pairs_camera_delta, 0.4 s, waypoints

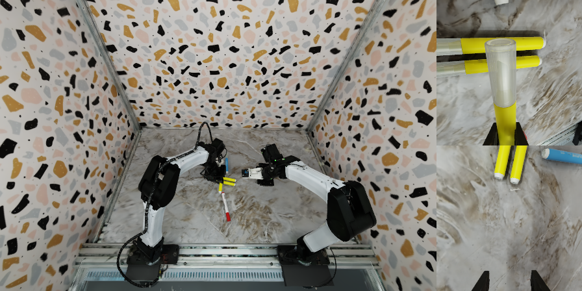R 191 160 884, -28 37 88, 1 -92 39, 38. L 12 179 895, 35 68 64, 93 -14 -35, 14. Camera 875, 1 -64 -77

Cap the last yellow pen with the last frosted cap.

R: position x=+73 y=+16 z=-4 rotation rx=-18.0 ry=+10.2 rz=+16.6 grip=+1 | L: position x=+2 y=+8 z=+10 rotation rx=-6.7 ry=-41.6 rz=-31.2 grip=-14
